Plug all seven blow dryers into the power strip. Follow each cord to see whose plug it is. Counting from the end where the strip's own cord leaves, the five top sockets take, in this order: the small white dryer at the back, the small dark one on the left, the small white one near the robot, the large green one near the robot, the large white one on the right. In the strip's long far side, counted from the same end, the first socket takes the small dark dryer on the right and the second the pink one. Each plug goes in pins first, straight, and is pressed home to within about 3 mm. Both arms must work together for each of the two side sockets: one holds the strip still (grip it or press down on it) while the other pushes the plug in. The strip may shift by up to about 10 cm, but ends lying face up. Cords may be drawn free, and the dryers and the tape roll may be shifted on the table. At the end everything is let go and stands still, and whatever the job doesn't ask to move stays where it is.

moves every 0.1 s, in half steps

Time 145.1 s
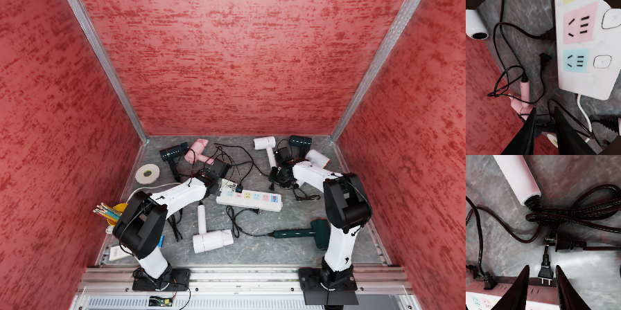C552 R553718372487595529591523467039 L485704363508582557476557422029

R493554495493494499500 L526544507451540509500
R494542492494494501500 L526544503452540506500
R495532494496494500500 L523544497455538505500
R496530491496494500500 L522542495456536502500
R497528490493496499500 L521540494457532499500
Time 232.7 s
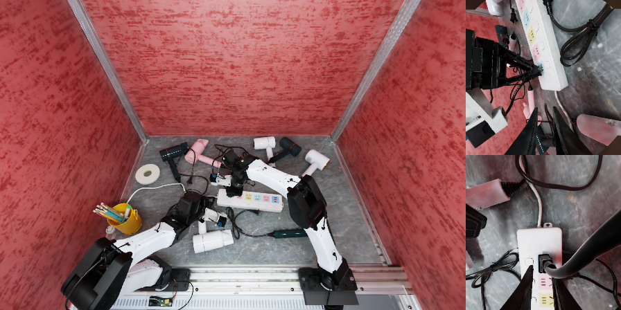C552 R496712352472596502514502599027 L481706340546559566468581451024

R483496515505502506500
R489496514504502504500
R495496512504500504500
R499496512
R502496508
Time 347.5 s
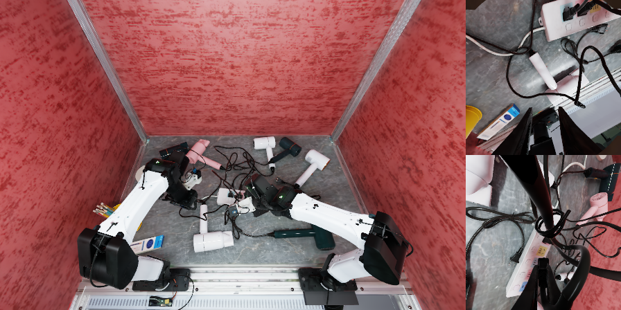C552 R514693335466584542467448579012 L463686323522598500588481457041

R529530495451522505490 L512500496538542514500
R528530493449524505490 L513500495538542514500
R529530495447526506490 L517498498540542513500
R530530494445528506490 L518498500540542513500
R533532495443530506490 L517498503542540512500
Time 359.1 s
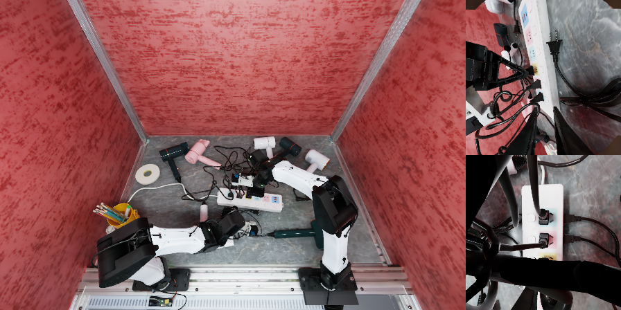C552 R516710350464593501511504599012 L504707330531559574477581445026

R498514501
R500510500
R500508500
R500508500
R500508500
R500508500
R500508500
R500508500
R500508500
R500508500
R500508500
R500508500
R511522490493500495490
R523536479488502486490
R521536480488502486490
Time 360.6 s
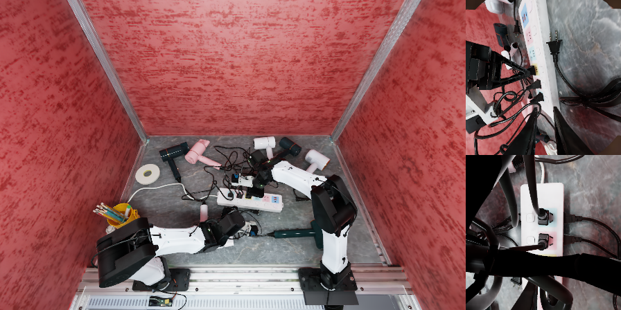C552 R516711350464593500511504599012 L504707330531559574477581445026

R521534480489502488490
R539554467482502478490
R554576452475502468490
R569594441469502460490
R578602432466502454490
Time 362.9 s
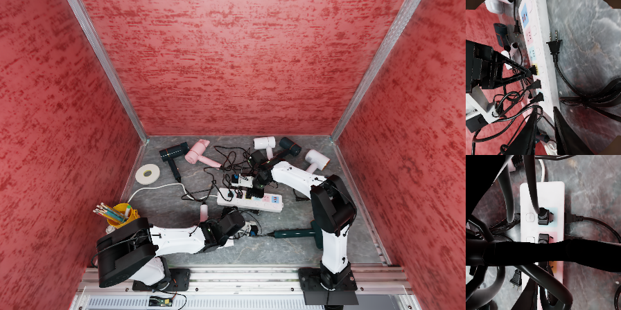C552 R516712350464593500511504599012 L504707330531559574477581445026

R506520495496500496490
R505520493496500496490
R505520493496500496490
R515534486491500491490
R525550478486502485490
R523548479487502484490
R523548479487502484490
R541570466481502476490
R556592452474502466490
R571612440468502458490
R587626427461502450490
R587620427462502452490
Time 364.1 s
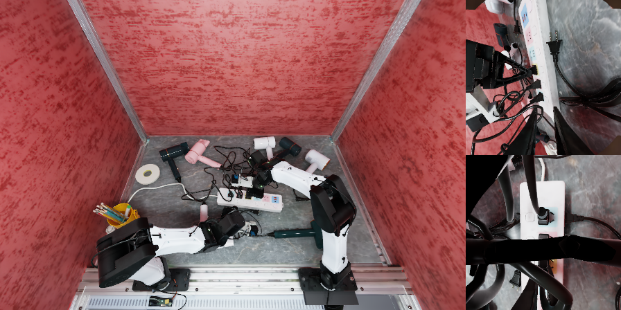C552 R516712350464593500511504599012 L504707330531559574477581445026

R585612428465502453490
R500500500500500500490
R500500500500500500490
hold
hold
hold
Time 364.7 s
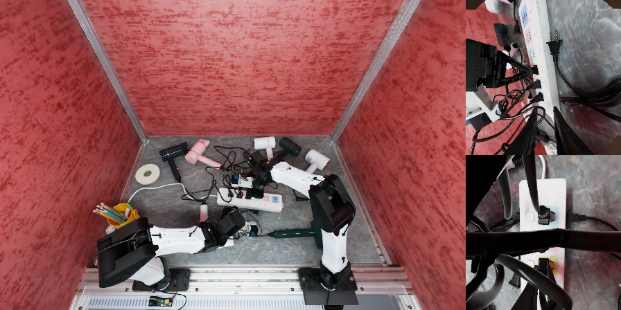C552 R516713350464593500511505599013 L504707330531559574477581445026

R500500500500500500520
R500500500500500500520
R500500500500500500516
hold
R503500496
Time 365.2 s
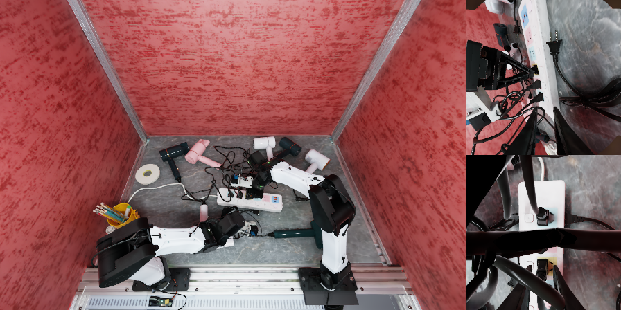C552 R516713350464593500511504599031 L504707330531559574477581445026

R503500496
R503500496
R503500496
R509484496
R516466496
R538452495
R557440494
R573430490
R579430487504496503500
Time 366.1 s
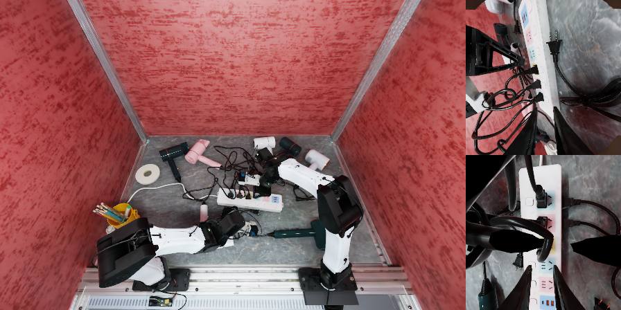C552 R526708349467594497514507599031 L504707330531559574477581445026

R576430495503504505500
R573430508504514507500
R558434527503528510500
R543436541503538510500
R517438547505544513500
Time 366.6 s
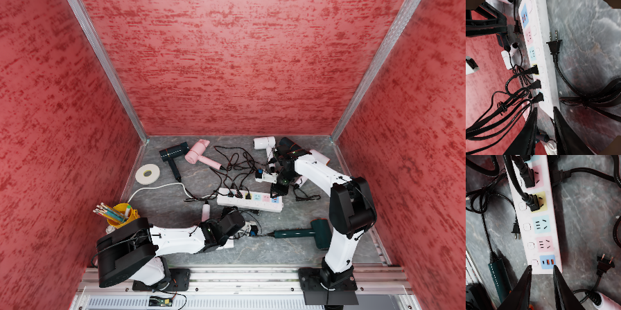C552 R545706348474596493530515594031 L504707330531559574477581445026

R502434557508548516500
R493438562509550518500
R494444564507554519500
R492452560507554519500
R489456559507554519500
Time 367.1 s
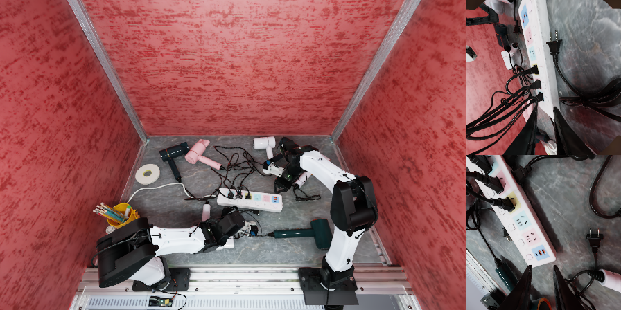C552 R550704353476597495556518581031 L504707330531559574477581445026

R486456556507554519500
R483454560510556520500
R484454562512556519500
R482454563512556519500
R481454565513556518500
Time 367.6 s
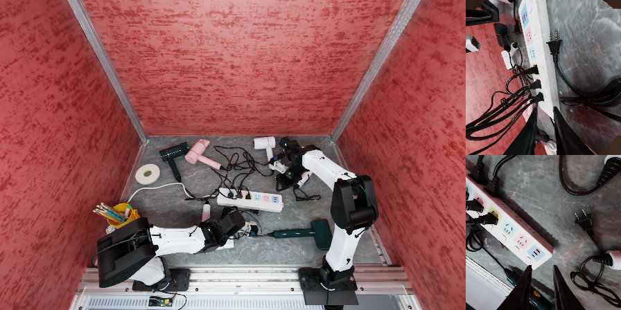C552 R555706355477597495582522552031 L504707330531559574477581445026

R481456565513558518500
R480456566516558519500
R480454568516558519500
R481456565516556519500
R480460564513556518500
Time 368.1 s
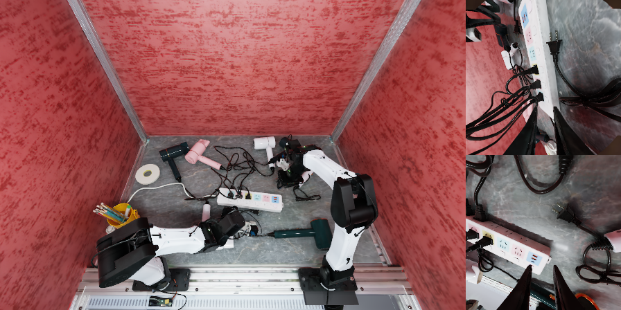C552 R558707358479598498596521519031 L504707330531559574477581445026

R480460564513556518500
R480460564513558518500
R481458565515558517500
R482456567517558516500
R480456568517558516500
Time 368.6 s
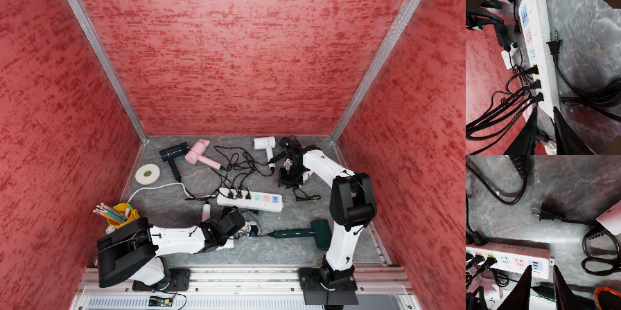C552 R560709359481598498597519487031 L504707330531559574477581445026

R480458568517558516500
R481458570518558518500
R483458569520558517500
R483456569520558517500
R480458568520558517500
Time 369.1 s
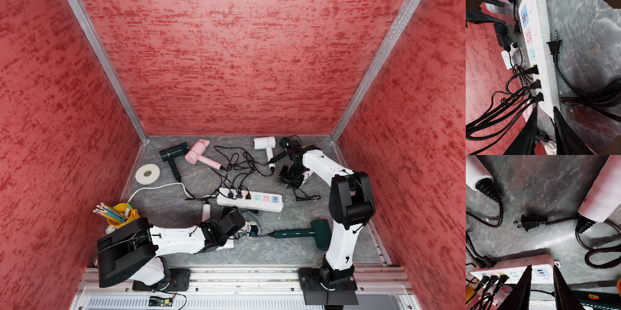C552 R562711361483599499587515453031 L504707330531559574477581445026

R482460567521558519500
R482460567521558519500
R484460566521558519500
R485464564520558517500
R484466562520558517500
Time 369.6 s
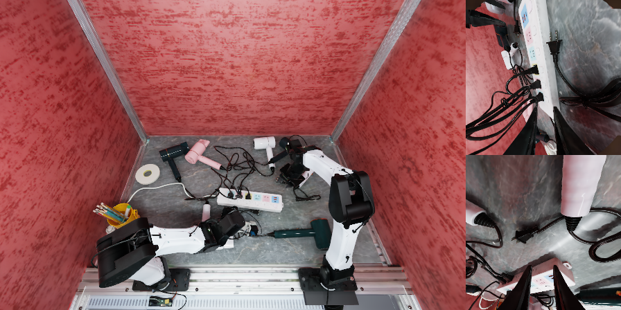C552 R564712364485599503563512424031 L504707330531559574477581445026

R486468561518558518500
R487468558518558518500
R489470557517560516500
R489470557517560516500
R489470557518558518500
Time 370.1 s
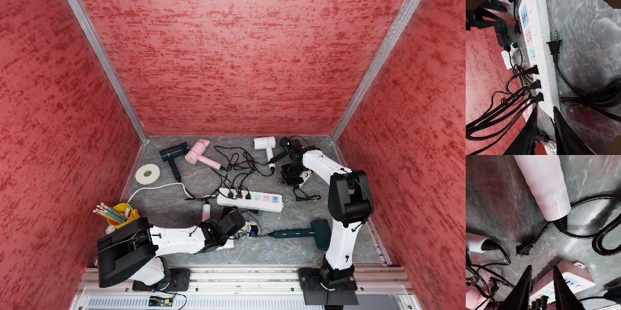C552 R566714366487599506532510406031 L504707330531559574477581445026

R489470557518558518500
R489470557520558517500
R489470557520558517500
R488472555520558517500
R489472555520560517500
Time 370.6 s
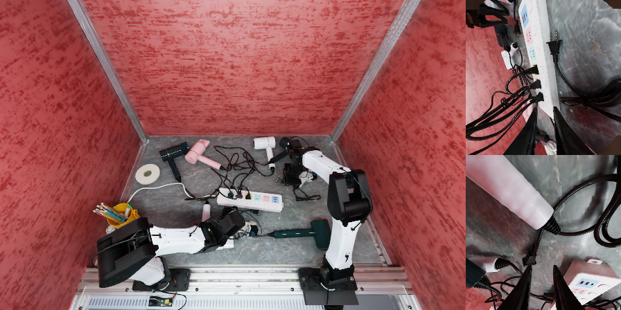C552 R567716367489599509498509400031 L504707330531559574477581445026

R492472555520560517500
R489468553520542517500
R485464550522526516500
R481462547523512515500
R479460547522506513500
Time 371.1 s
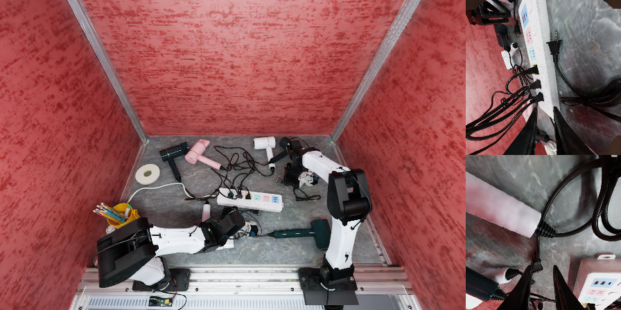C552 R568717368490599510477508403031 L504707330531559574477581445026

R480460546522502513500
R480460544522500513500
R480460541521500512500
R482462536519498511500
R485464528515498508500
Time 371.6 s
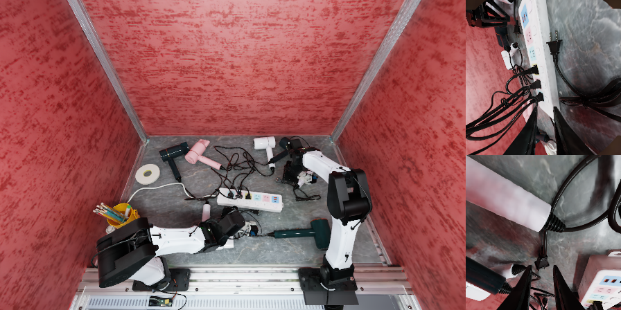C552 R567716372487598516475512404031 L504707330531559574477581445026

R489468519512498505500
R494476510506498504500
R496488502
hold
R502504495
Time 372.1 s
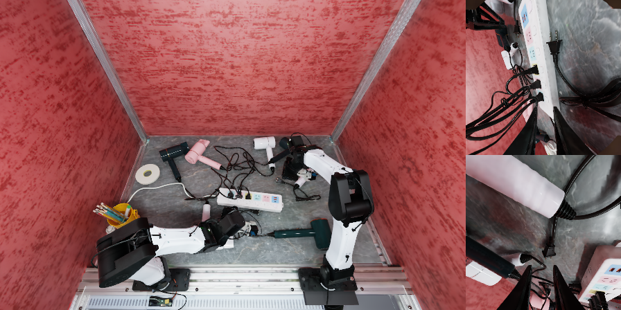C552 R565712375485597521475517405031 L504707330531559574477581445026

R502504495
R502504495
R502504495
R503504496
R501504497
R501504497
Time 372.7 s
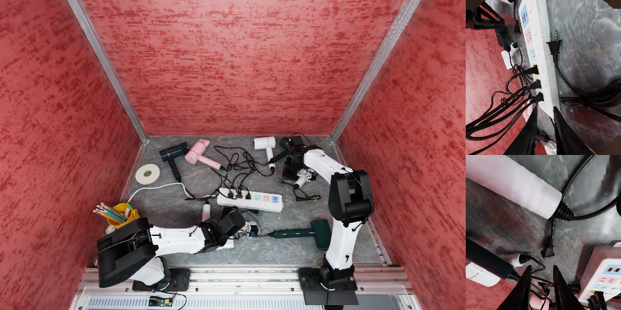C552 R566712374485597520475516405031 L504707330531559574477581445026

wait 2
R503508496506502499500
R504514494512502501500
R504518491517504503500
R503512496521504503500
R501506506525504505500
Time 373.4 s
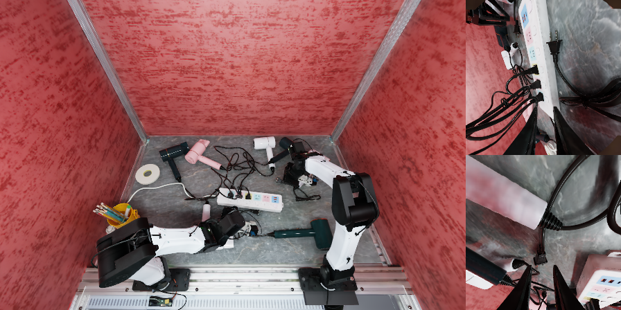C552 R566715370484596522475518405031 L504707330531559574477581445026

R500504513527506504500
R500506513527506504500
R499508512527508504500
R501508511527508504500
R501506511529508504500
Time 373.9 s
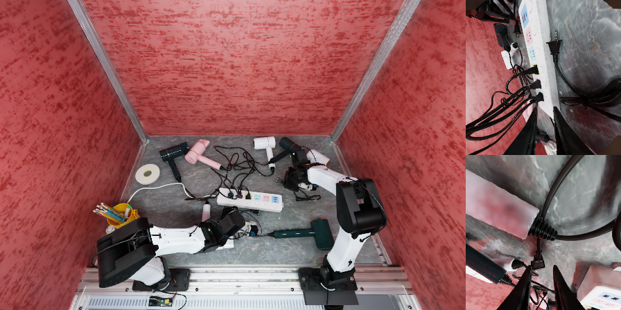C552 R567719369482592534472529408031 L504707330531559574477581445026

R501506515529508504500
R500508518529506504500
R497510526524506504500
R496510529519506502500
R496504529514506502500
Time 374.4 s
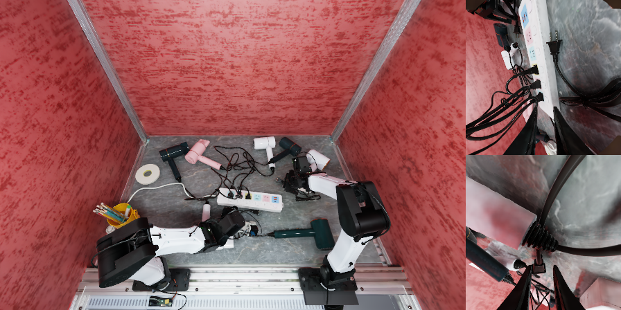C552 R567720371481588544470538412031 L504707330531559574477581445026

R497512521509506500500
R498524514504506500500
R498528510
R498532510
R498532510
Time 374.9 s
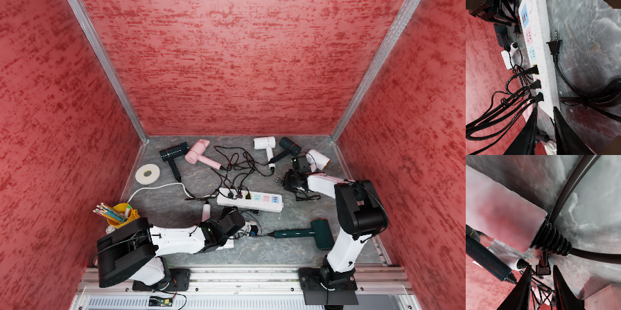C552 R566721373481586547470540413031 L504707330531559574477581445026

R498528510
R499522507
R499516507
R499514507
R498514505
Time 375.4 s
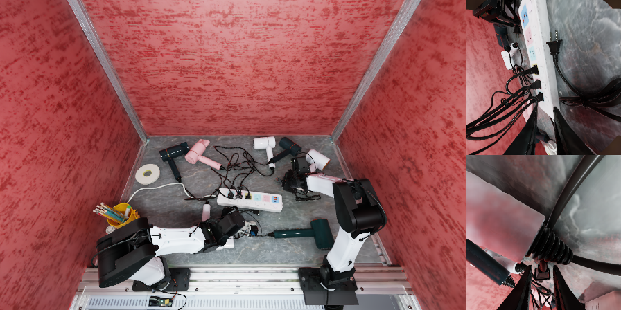C552 R566723373481586547470540413031 L504707330531559574477581445026

R498514505
R500514504
R498512501
R499508498
R497508495
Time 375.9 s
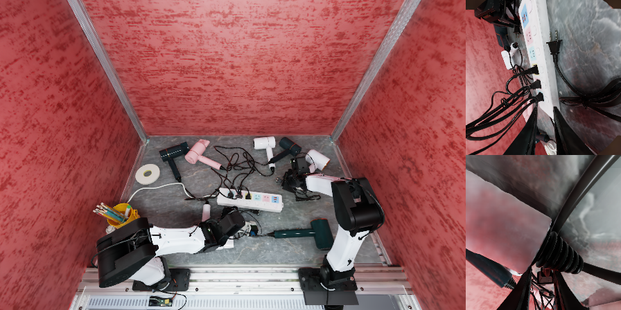C552 R567724375482585549469542415031 L504707330531559574477581445026

R498508492
R498508492
R498508492
R498508492
R500508491
R498508492
R498508492
R500508491496500500469
R500508491496500500469
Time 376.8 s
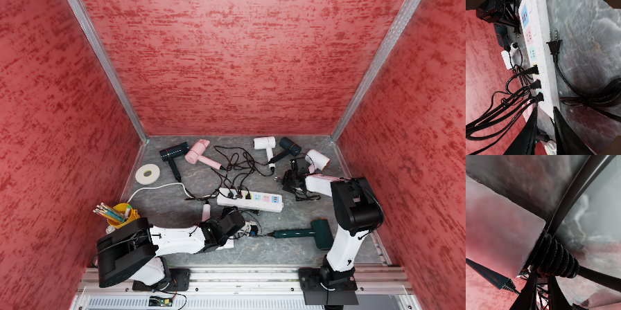C552 R566724374482586548469541415015 L504707330531559574477581445026

R501502497498500501487
R501502497498500501486
R501500497498500501486
R501500497
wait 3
R497486495501498497490 L504498503496492488500
R494474492503496496490 L504496504492484475500
R492468484508486485490 L507494505489476465500
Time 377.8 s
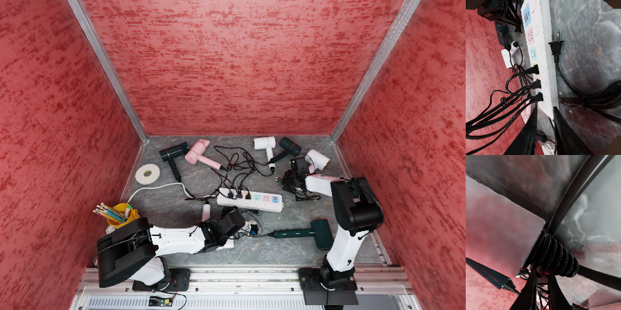C552 R566724374482586548469541414015 L505706330531559574483581443026

R488460477516476474490 L509494509486470458500
R488454477523468466490 L509492509484468454500
R490448485530466462490 L510492511484468454500
R493444495536466460490 L513492512483466453500
R495440503539464458490 L513492513485466452500
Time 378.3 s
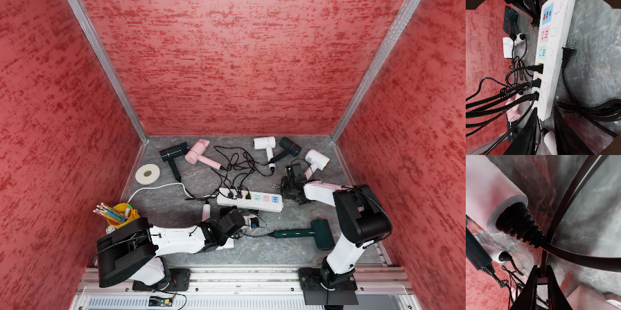C552 R564723366487587548492547412015 L505706330532558575509577437026

R493434508541466457490 L513496513485466452500
R492430511544466458490 L512500514483466453500
R491426513546466457490 L509506513483464453495
R490420516548468458490 L509508513483464453495
R489416519548468458490 L508510512483466453494
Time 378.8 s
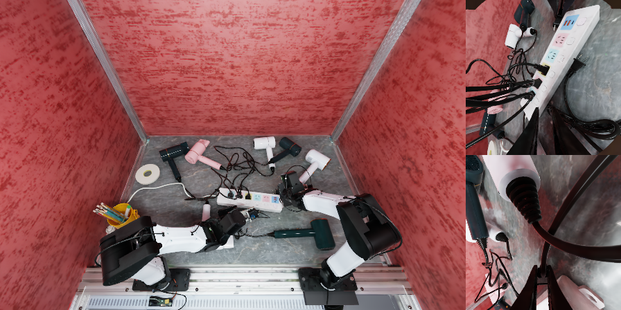C552 R562719360496582557529556422015 L507706331532557576543563435021

R487416518547470461490 L505512511484466454500
R489424523541478470490 L505510511488474463500
R493430530536488482490 L502518508487474466500
R496436536530496494490 L496524506486472464500
R496438536529500499490 L494530505484470463494
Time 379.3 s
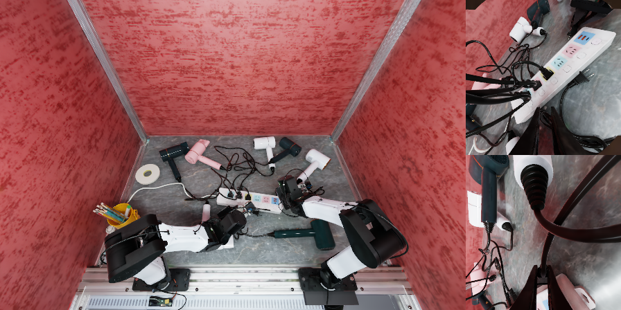C552 R561717358500578563547555431015 L509707332533555577565546440018

R493436535528500502490 L491532504484470463494
R493438535528502502490 L491528504487474469500
R492442533526502503490 L491528504487474471500
R493458526520502504490 L491528504487474469500
R496476518511500504490 L491526504488476472500
